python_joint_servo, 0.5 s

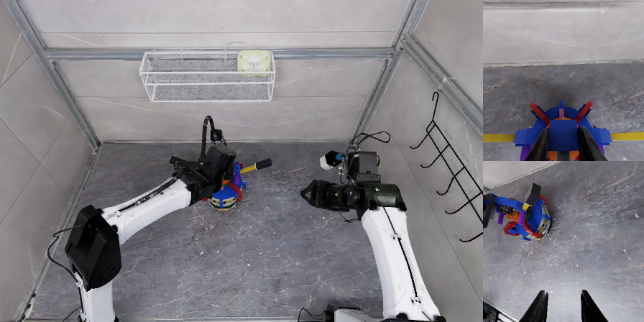R joints -4 69 71 -57 -27 7, 299 -251 248, 52 42 -74, 8 -89 -45, 33. L joints -43 111 93 -19 -32 -22, 460 7 217, 86 -7 -51, -7 -100 2, 28. Camera -120 -51 885, 65 -1 -76, -2 -100 0
right.servo_j([-0.066, 1.207, 1.237, -1.000, -0.480, 0.120])
right.gripper.move(0.033)
left.servo_j([-0.749, 1.934, 1.628, -0.328, -0.566, -0.390])
left.gripper.move(0.028)

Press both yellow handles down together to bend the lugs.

right.servo_j([0.112, 1.374, 1.400, -0.986, -0.312, 0.141])
right.gripper.move(0.034)
left.servo_j([-0.752, 1.924, 1.615, -0.321, -0.567, -0.379])
left.gripper.move(0.040)
